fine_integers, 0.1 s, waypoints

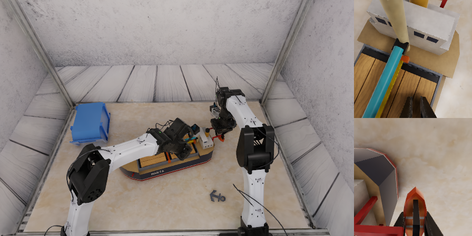R 438 -261 98, 3 4 -100, 29 -96 -3, 25. L 348 -99 103, 35 -45 -83, -79 -61 0, 10. Camera -136 -49 865, 66 -1 -75, -2 -100 -1
43753,-26055,9821,-30758,-4532,-474,2543,34750,-9856,10266,24913,-12277,7715,953

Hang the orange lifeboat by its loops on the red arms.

43632,-26081,10834,-30788,-4290,-367,1506,34762,-9769,9877,25045,-12318,7509,868
